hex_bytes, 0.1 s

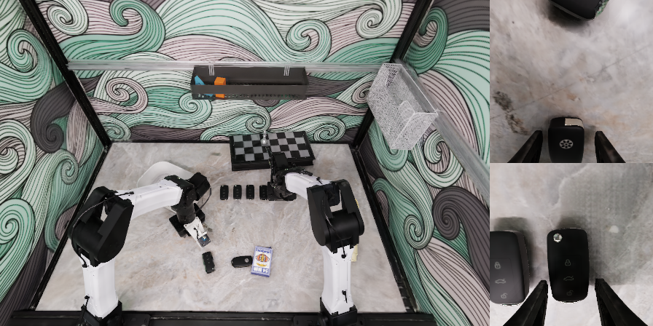R 135 867 572, 1 93 36, 100 -1 0, 45. L -187 864 425, -3 100 -3, -77 -4 -63, 50. Camera 887, 0 76 65, 100 0 0

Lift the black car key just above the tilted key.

7FC7CA77587A83A84684F800807809800800800766
